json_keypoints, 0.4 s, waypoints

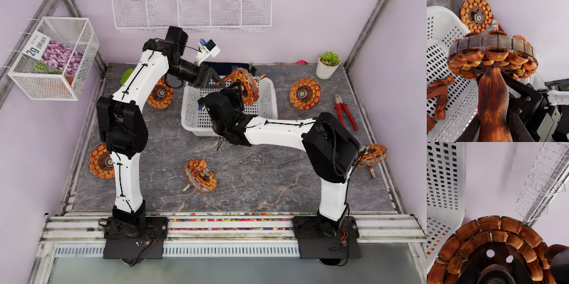R 407 -29 219, 94 -29 -15, 22 20 96, 31. L 393 32 255, -6 -87 -48, -61 -35 71, 26. Camera -189 42 872, 51 1 -86, 0 -100 -2
{"right": {"points": [294.2, 6.8, 237.3, 401.9, -33.7, 194.8, 412.9, -23.5, 243.1]}, "left": {"points": [400.6, 136.8, 312.8, 379.5, 23.9, 271.3, 407.0, 39.9, 238.8]}}

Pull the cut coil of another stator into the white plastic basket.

{"right": {"points": [294.2, 6.9, 237.2, 405.2, -30.6, 209.4, 409.6, -26.6, 228.5]}, "left": {"points": [395.2, 140.7, 315.9, 377.3, 28.6, 272.4, 400.8, 42.1, 245.1]}}
